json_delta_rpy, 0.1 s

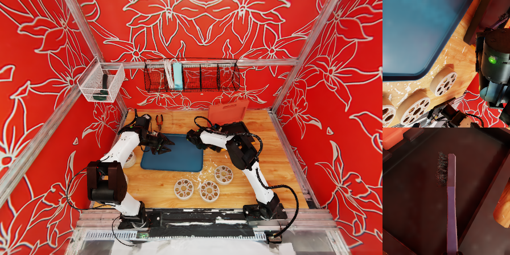R 399 -131 57, 46 -65 -60, -71 -68 18, 8. L 306 147 167, 9 -76 -64, 46 -54 70, 40. Camera -143 45 865, 64 -2 -77, -5 -100 -2

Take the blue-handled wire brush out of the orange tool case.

{"right": {"position": {"x": -7.2, "y": 7.8, "z": 3.0}, "rotation": {"roll": -1.8, "pitch": 0.5, "yaw": 3.4}, "grip": 0.00}, "left": {"grip": 0.44}}
